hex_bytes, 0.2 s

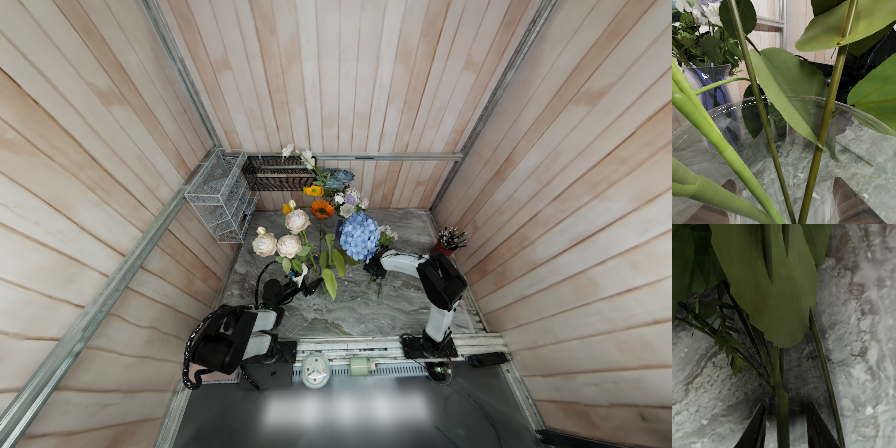R 201 880 445, 20 92 34, 88 -1 -48, 27. L -73 731 359, 81 0 59, 59 0 -81, 67. Camera 897, 0 77 64, 100 -1 0

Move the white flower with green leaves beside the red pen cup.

800800800800800800FFF800800800800800800B83
